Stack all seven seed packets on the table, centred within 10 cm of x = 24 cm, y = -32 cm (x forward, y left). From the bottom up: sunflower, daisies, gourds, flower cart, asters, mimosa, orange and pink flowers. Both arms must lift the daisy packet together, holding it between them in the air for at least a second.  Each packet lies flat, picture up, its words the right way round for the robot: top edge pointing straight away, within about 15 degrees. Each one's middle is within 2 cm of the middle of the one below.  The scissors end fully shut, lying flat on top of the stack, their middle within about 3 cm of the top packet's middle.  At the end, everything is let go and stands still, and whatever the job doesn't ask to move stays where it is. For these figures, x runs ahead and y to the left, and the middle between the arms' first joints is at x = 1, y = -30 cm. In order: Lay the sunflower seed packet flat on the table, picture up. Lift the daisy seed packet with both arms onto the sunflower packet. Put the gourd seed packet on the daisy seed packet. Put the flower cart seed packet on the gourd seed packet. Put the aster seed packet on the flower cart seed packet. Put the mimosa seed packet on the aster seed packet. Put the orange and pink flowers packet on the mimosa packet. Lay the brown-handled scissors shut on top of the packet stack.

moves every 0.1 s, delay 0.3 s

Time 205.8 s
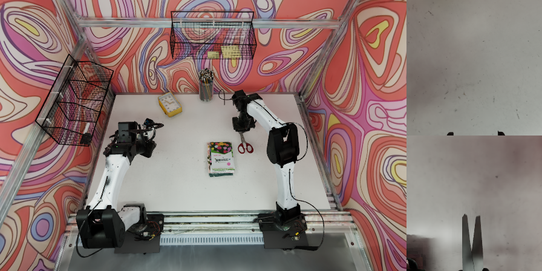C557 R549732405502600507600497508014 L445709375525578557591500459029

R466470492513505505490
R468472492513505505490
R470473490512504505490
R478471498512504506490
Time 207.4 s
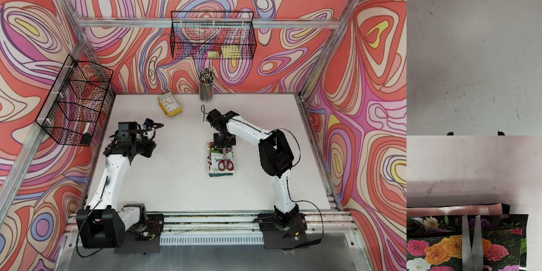C557 R528737386506599511600494501014 L445709375525578557591500459029

R490473508508500506490
R490473508508500506490
R490473508508500506490
R490474508508500506490
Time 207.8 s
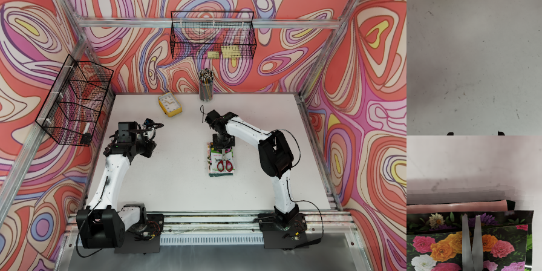C557 R527737386506599512600494500014 L445709375525578557591500459029

R492478508507500505490
R494486507505500503490
R497495505
R499500503
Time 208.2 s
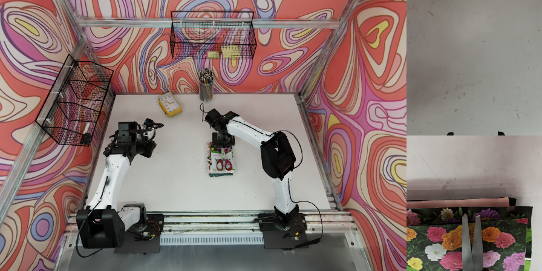C557 R525733386503599516600497500014 L445709375525578557591500459029

hold
hold
hold
R500502500
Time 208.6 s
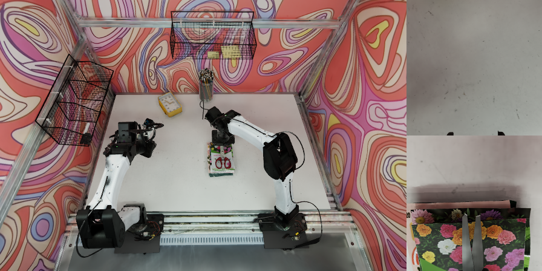C557 R525730387501598519600499500014 L445709375525578557591500459029

R500502500
R500511500
R499519500
R500522499
R503523496
R504520495497500498490
R503516496497500498490
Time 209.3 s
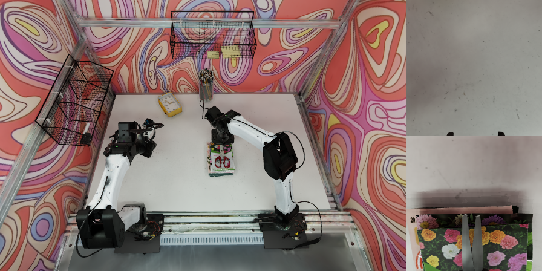C557 R524731389500598521600500500014 L445709375526578557591500459029

R503514496497500498514
R504514495497500498510
R504514495496500498507
R504515495496500498500
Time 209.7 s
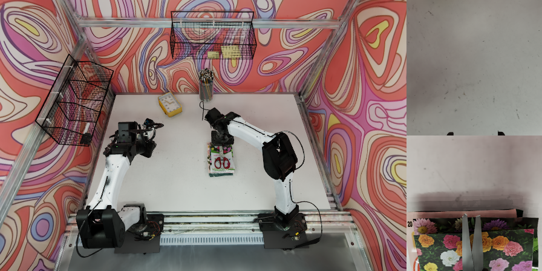C557 R524733389499598521600501500014 L445709375526578557591500459029

R504513495496500498500
R504511495497500498500
R502506497
R501501499499500500512
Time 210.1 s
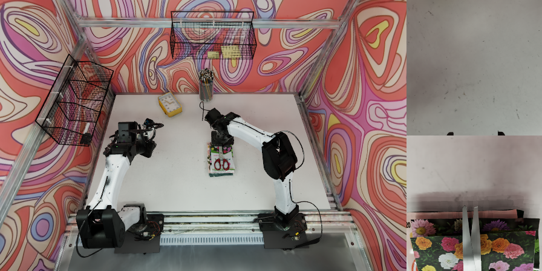C557 R524734388500598520600500500023 L445709375526578557591500459029

R500498500500500501512
R500486501500500501507
R500475501
R499460502
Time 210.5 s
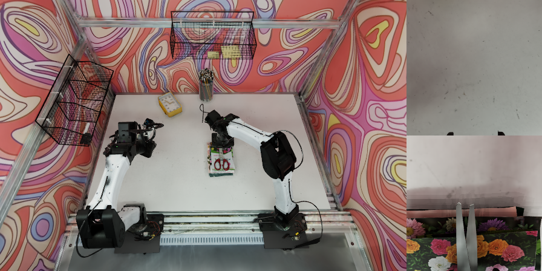C557 R525736387501598518600498500031 L445709375526578557591500459029

R499449502
R501450499
R516460496499504499500
R531470493498508499500
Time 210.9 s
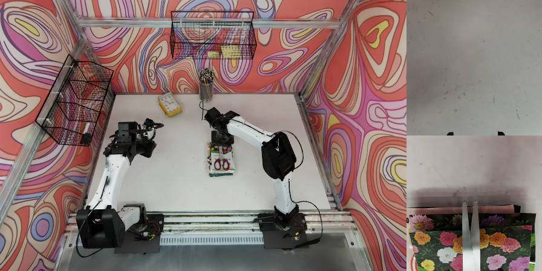C557 R524730388501598519600499500034 L445709375526578557591500459029

R541473492498509499500
R545469496500510500500
R540468496501508501500
R532472495502506501500
